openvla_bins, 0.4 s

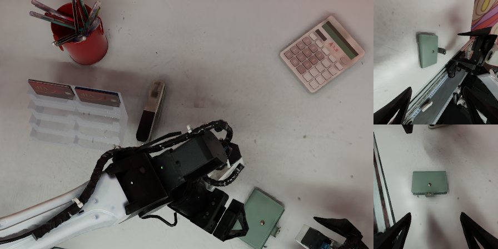R 228 223 715, -52 -23 82, 59 -80 15, 89. L 65 167 674, 59 51 63, 63 20 -75, 90. Camera 817, -1 -24 -97

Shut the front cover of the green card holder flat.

133 129 120 124 134 133 254 128 128 128 128 128 128 255
